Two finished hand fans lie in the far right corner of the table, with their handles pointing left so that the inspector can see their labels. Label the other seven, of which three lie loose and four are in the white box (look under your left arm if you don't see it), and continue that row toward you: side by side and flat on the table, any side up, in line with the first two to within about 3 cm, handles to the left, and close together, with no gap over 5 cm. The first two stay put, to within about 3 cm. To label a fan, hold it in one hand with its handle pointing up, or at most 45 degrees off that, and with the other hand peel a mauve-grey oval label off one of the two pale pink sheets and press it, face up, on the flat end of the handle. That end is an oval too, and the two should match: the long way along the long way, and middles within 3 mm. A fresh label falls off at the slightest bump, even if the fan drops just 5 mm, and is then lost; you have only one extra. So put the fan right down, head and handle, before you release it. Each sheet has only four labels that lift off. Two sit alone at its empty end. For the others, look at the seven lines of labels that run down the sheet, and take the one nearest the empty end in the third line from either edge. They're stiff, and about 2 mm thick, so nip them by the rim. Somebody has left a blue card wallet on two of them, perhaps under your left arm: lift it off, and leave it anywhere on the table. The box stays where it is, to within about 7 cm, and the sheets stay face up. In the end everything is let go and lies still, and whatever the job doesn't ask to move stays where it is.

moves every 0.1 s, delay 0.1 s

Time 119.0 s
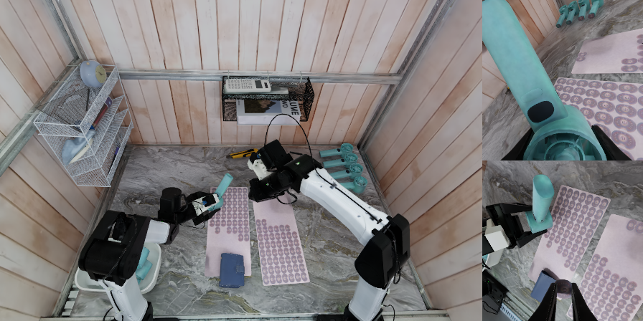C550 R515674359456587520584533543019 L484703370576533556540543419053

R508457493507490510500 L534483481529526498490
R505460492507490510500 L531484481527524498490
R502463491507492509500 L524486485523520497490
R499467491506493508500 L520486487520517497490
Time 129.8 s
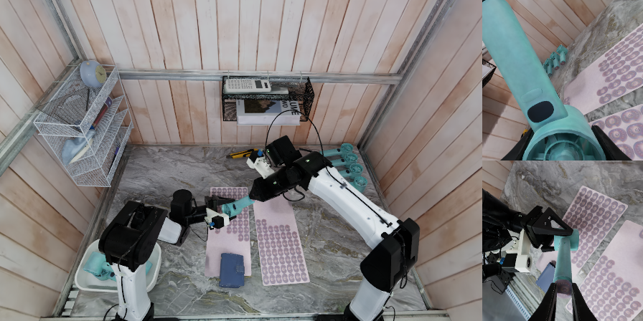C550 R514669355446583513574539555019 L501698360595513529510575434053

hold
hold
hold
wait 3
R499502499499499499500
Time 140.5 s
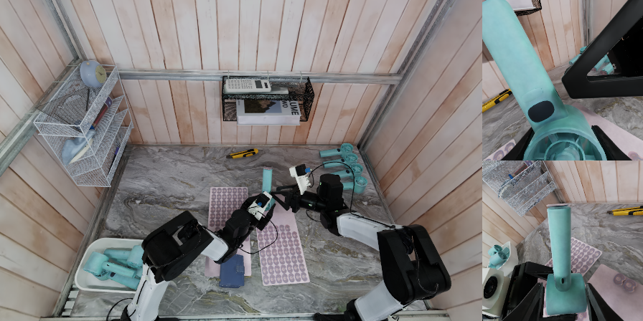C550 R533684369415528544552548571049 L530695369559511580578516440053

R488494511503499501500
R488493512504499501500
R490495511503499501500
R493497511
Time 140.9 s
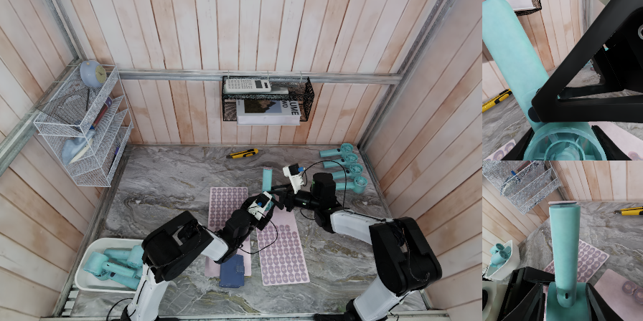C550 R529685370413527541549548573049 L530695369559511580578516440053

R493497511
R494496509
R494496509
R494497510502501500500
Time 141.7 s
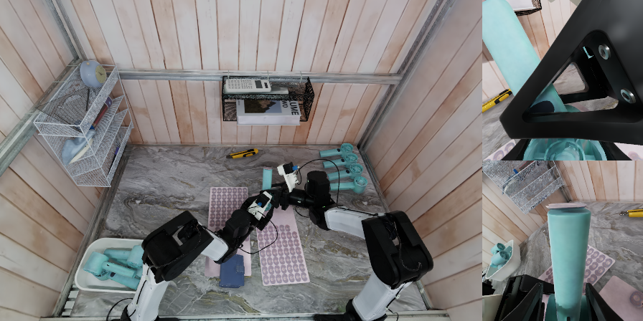C550 R525685372412526539547548574049 L530695369559511580578516440053

R501497508
R501497508501502500460
R501497507501502500460
R501498505501502500470
R500498502501500500479
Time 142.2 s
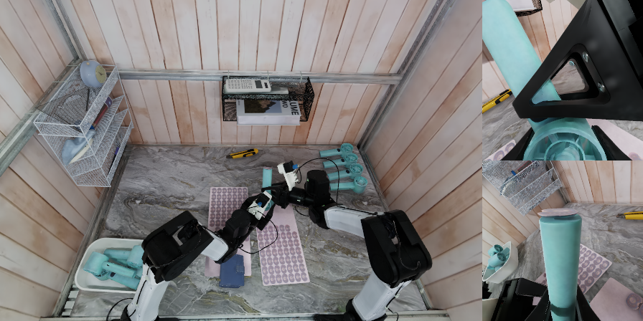C550 R525685373412526540548547574022 L530695369559510580579516440053

R500498502501500500479
R500498502501500500479
R500498502
R500498501
R500497501
R500497501
R500497501
R500498501
R500498501
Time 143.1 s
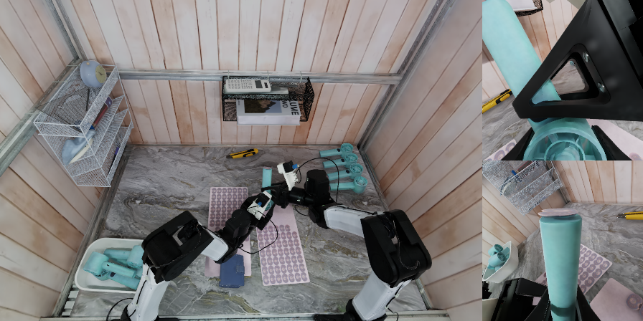C550 R525685374412526540548547574022 L530695369559510580579516441053

R500498500
R500498500
R500498500
R500498500
R500498500
R500498500
R500498500
R500498500
R500498500
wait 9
L500501500500501501528
L500501500500501501528
L500501500500501500525
L498501501
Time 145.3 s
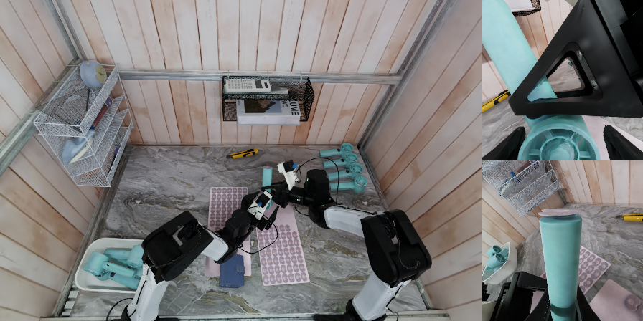C550 R525685374413526541549546574022 L531695368560510579578516439080

R500501498 L497501502
R500501498 L497501501
R500501498 L492500494500499501500
R500501498 L487499486499500502500
R500501498 L479497475497500503500
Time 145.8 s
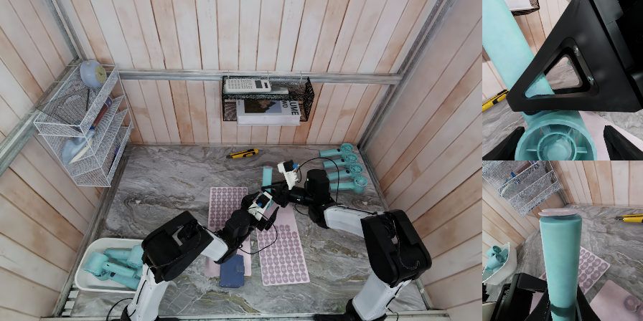C550 R525684374413526542549546574022 L530696367560512579577516439080

R500501498 L475493470497499502500
R500501498 L479493472497499502500
R506502498499498497490 L484499474491497502500
R513504499499496494490 L486507477484494504500
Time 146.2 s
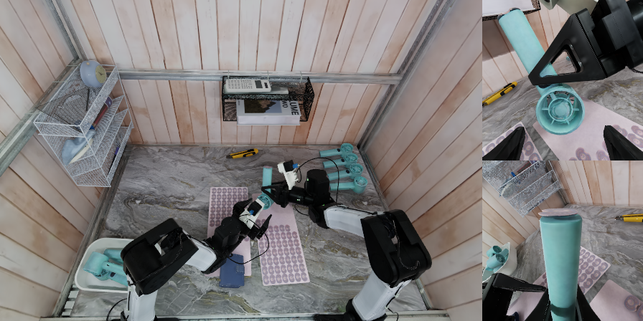C550 R525685374413526541548547574022 L523692357561515578576516437080

R526506500500493488490 L484512478479491505500
R538508501501491483490 L483516478476489506500
R545512499501489479490 L481523479474488507500
R546517493499487476490 L479528479473487508500
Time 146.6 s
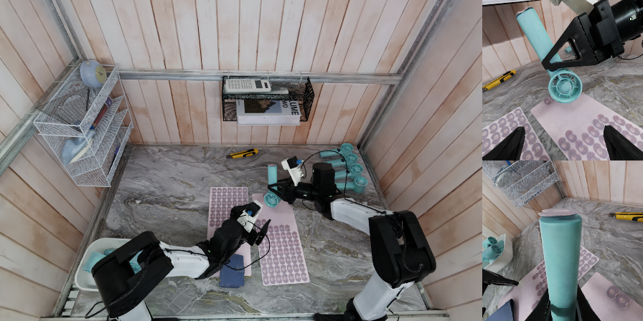C550 R533684377414534538550540577022 L521689351557527577579507439080

R531521485497488481490 L483525486479489507500
R531525481494487481490 L484519486480489506500
R535531481492486480490 L485514486480489506500
R530528485493489484490 L488509488484490504500
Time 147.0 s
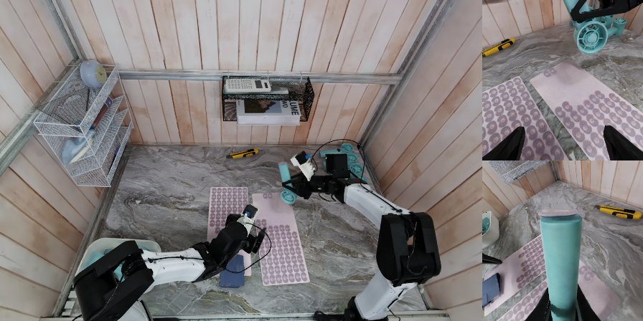C550 R544683378419549533550526583022 L517695345549546574583500445080

R536531488493489482490 L488506486484490504515
R540536484491489479490 L486509484482489505515
R532532486491490482490 L487509487485490505508
R537531486491490481490 L486507486484490505500
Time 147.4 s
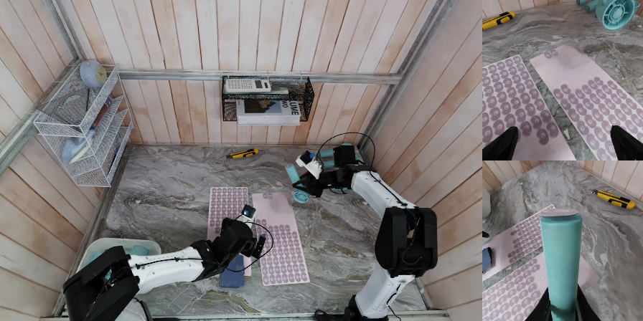C550 R555685379426562527546516587022 L514696341543559568587493451094

R539531483491489479490 L484508483482489505500
R532529485491491483490 L486506486485491505500
R537530484490490482490 L487505483484491505500
R540531483490489480490 L486507480482491505500
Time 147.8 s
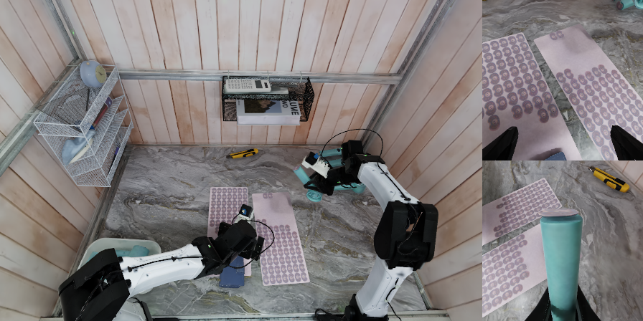C550 R565687380437574524542506591022 L511697337536570562591490459094

R534528485490491484490 L489506483484492504500
R538529484490491482490 L487506481483492504500
R541528483489490480490 L486507479481491505500
R533526485489491484490 L488505482484493504500
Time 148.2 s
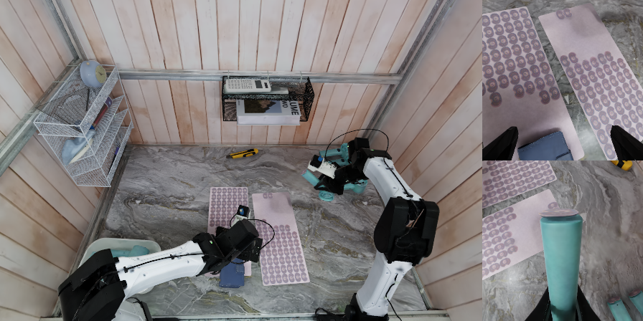C550 R577690381451585520534498594022 L508699332530580551594486468094

R538527485489491482490 L488505481483492505500
R541528482489490481490 L485507478481491505500
R534527482489492484490 L487507482484492505500
R539527483489491482490 L486508480483492506500
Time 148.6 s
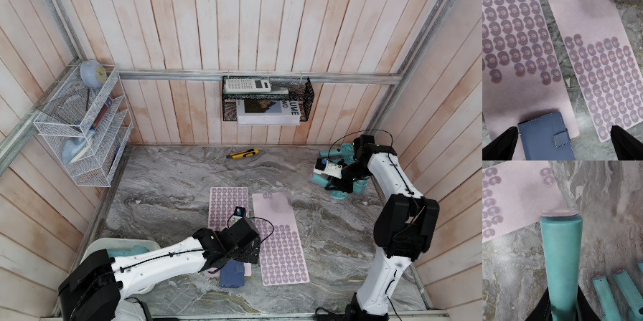C550 R586692382463591518528492596022 L507698328527587542595483475094

R542527484489490480490 L484510478481491507500
R535525485489491484490 L486509482483492507500
R539526484489491482490 L486511480482492507500
R543526483488491480490 L484513478480491508500
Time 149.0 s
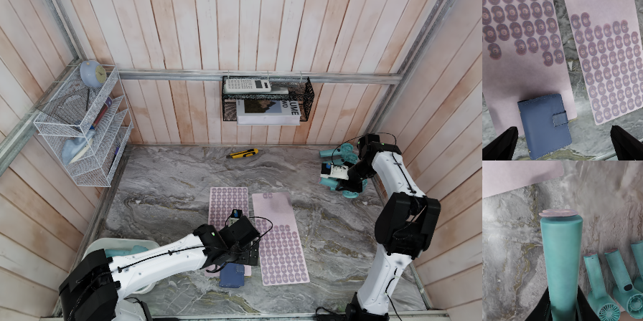C550 R597694382478596517519487597022 L505698322523592531597481482094

R535525484488492484490 L484511482483492508500
R540526486489492482490 L485514484483492507500
R542527486489491481490 L485517484484493507500
R537526486490492483490 L487517487486494507500
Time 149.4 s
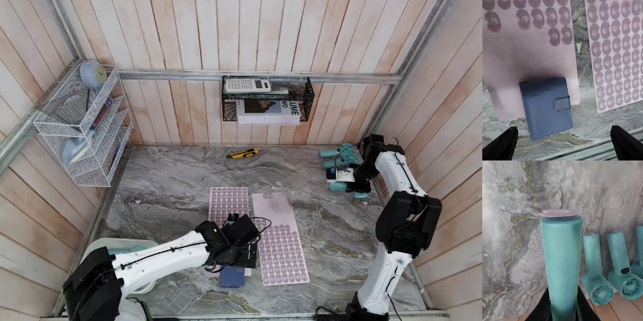C550 R607696382494599515510485598022 L503700318520596519598482490094

R532532487488493486490 L489518490490495506500
R526537487487494489490 L491518493493496506500
R521542485486495491490 L491519495495497506500
R518541485486496493490 L489521496496497506500
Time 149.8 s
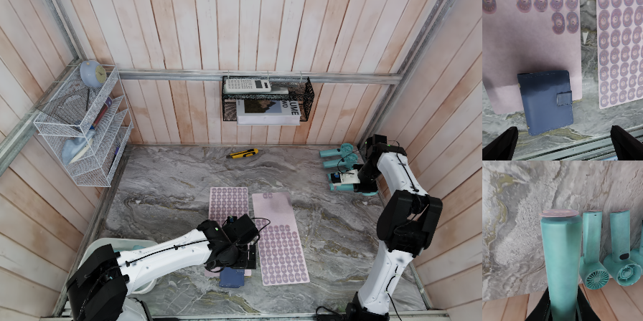C550 R615699384506599516502484599022 L503702316519597512598482494094

R514535483487497495490 L489520496496498506500
R510532483487498497490 L491516497497498506500
R507532482487499498490 L492512498497498505500
R505533481486499499490 L492512498497498505500
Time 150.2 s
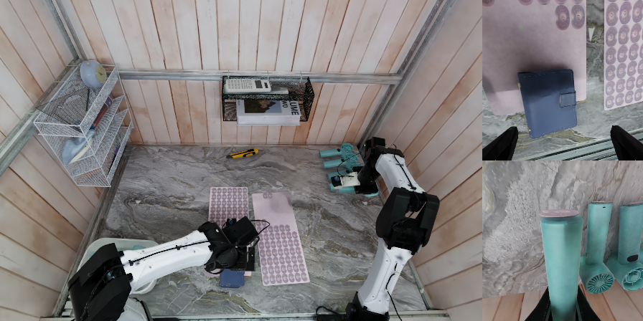C550 R618703385510598515499485599022 L502705315518598512598482494094

R504534481486500499490 L491512498497498506500
R503534481486500500490 L491512497497498506500
R503532481487500500490 L491510497497498505500
R503528481487500500490 L492506498498498504500
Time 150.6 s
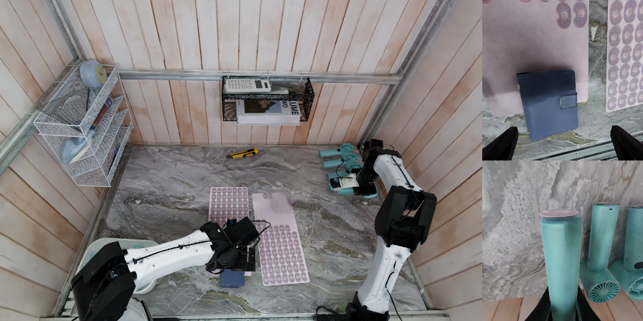C550 R619706385510599513499488599022 L502707315517598510599484495094

R503525481488500499490 L495502500
R503523480488500499490 L496501500
R503522480488500499490 L497501500
R503522480488500500490
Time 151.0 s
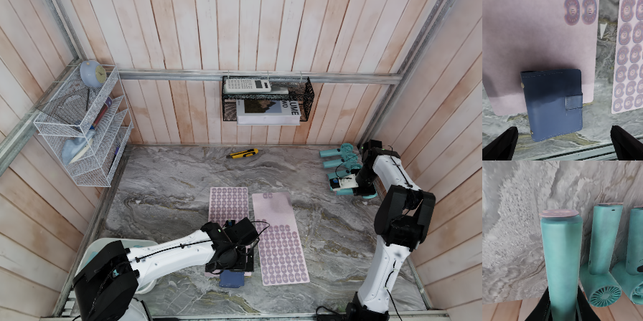C550 R619707386510599512499488599022 L501708315515598509599486496094

R502522480488500500490
R502520480489500500490
R501514483491500500490
R501507488494500500490
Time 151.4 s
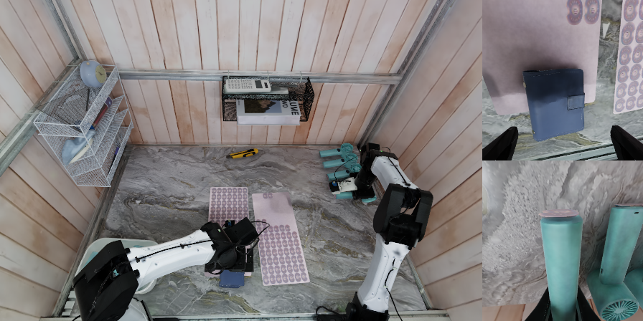C550 R619712383510599505499495600022 L500708315514599509599486497094

R500501495
hold
hold
hold
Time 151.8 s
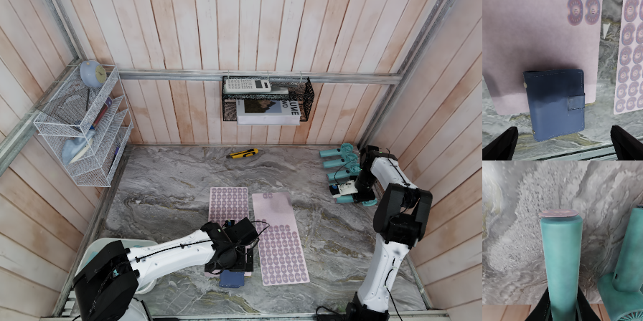C550 R619713380511599501499499600022 L500708315514599509599487497094

hold
hold
hold
R500499502
R500499502
R500499502
R500499502
R500499502
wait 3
R500502502
R500505503
R500507504
R500508505500499500490
R500507507
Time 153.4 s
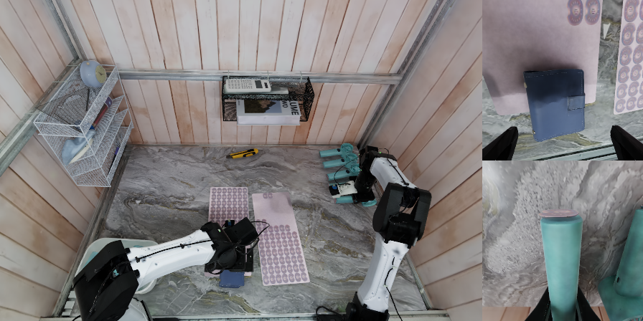C550 R619715380510599500499500600022 L500708315514599509599487497094

R501506507
R501506507
R500507506500500500490
R500507506
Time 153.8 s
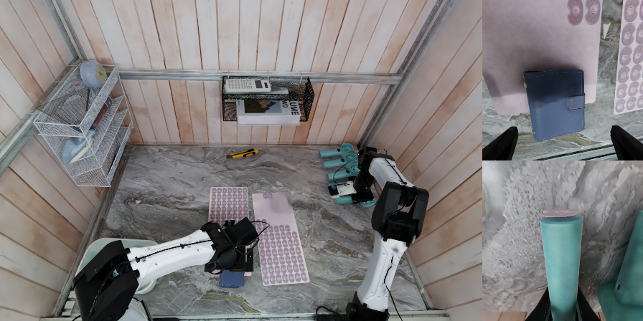C550 R620717382510599500498500600022 L500708315514599509599487497094

R500508505
R500508503499500500490
R500506503
R500506502
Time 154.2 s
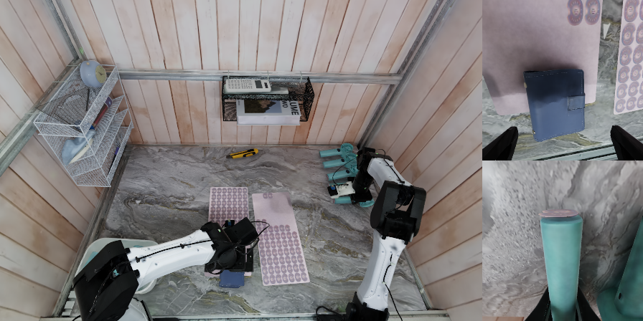C550 R620719383510599499498501600022 L500708315514599509599487497094

R500507501
R500509501499500500490
R499511500
R499513499
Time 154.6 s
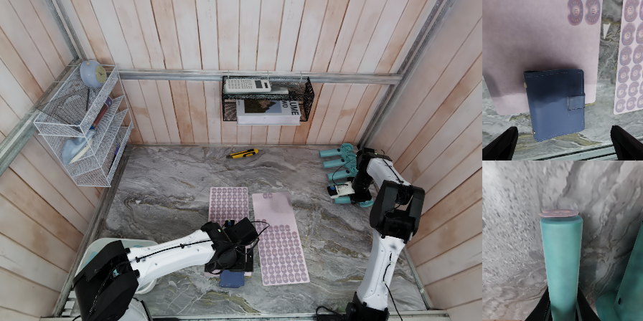C550 R620720383510599499498501600022 L500708315514599509599487497094

R499516499498500501490
R499516499
R500500500500500500490
hold
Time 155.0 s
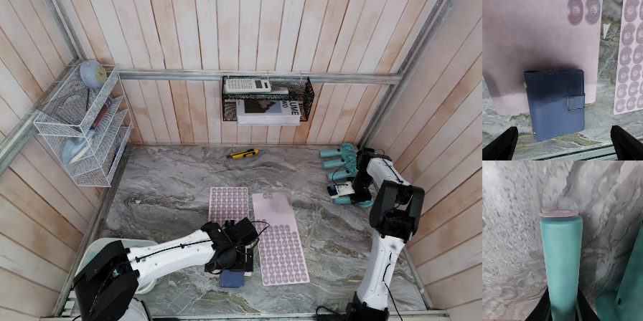C550 R620720384510599499498502600022 L500708315514599509599487497094

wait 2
R500502500 L500505500499499501500
R500503500 L499511499497497503500
R500503500 L499517499496496505500
R500503500 L498520499495495506500
R499503500499500500526 L499521499495496506500
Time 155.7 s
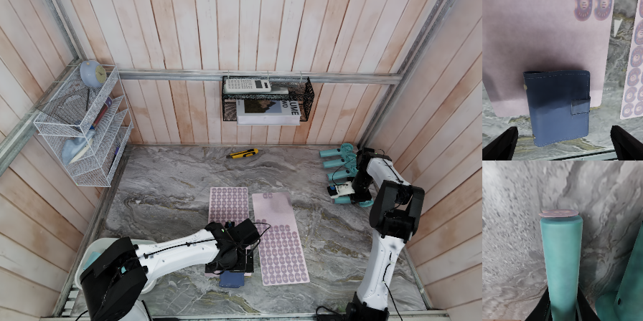C550 R620720384510599499498502600022 L500712315509599506600491499094

R499503500500500500526 L499522500496497506500
R500492500502500500522 L500522500496498506500
R500482500504500499500 L500521500496499506500
R496468497507502499500 L500513500497499504500
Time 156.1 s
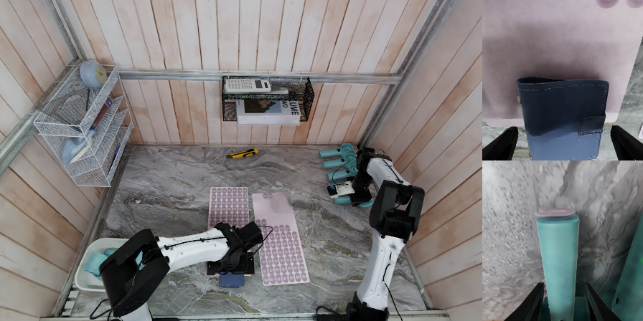C550 R620720384510599499498501600047 L499719314502600501600498502094

R492454495510504498500 L500506500
R492452496510505498500
R480461494509511499500 L499500500500499501461
R468478487505518501500 L499500499500499501461
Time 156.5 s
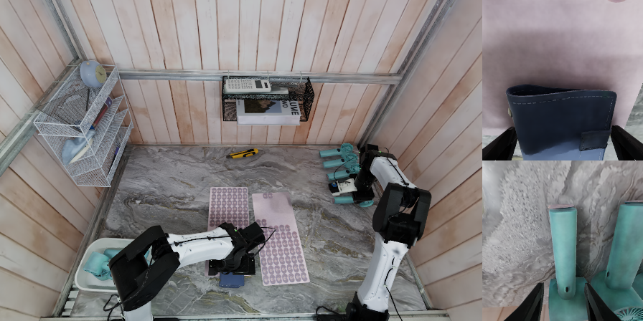C550 R619710383513599507502492600047 L499722315500600500600500502078

R458492479502523504500 L499500499500500501478
R455494478502526504500 L498500499500500501481
R458490480503529504500 L499491499502500498481
R459486482505530504500 L499482499504500495481
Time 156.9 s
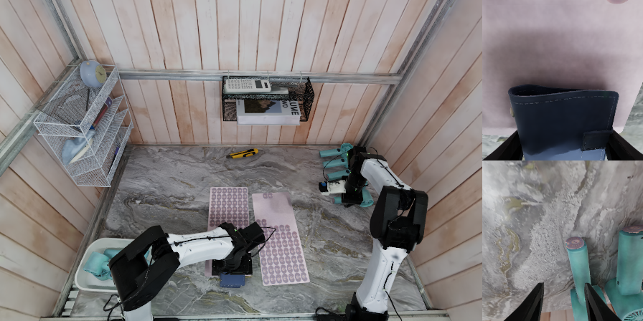C550 R607711377511599502519495598047 L500722315500600500600500502075

R459486483505531504490 L488474503506500493490
R458488481505531505490 L477469505508501491490
R461490483504529505494 L463478508507501494490
R465491484504527505500 L457489510506502497490
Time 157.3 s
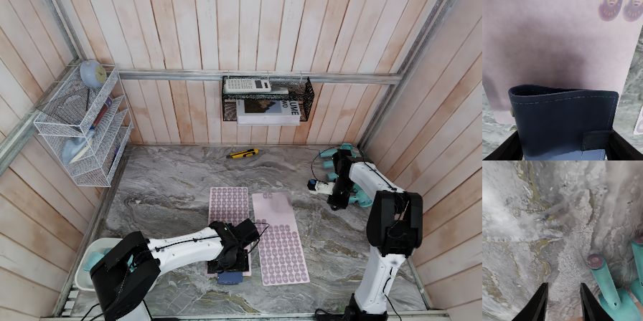C550 R595710372510599501544494590038 L496715316507600505600493504075

R468491486504524505500 L455499510504503500490
R469491485504523505500 L455502510504504501490
R468490486504522505500 L457501510505505500490
R468490487504522505500 L459499511506506500490
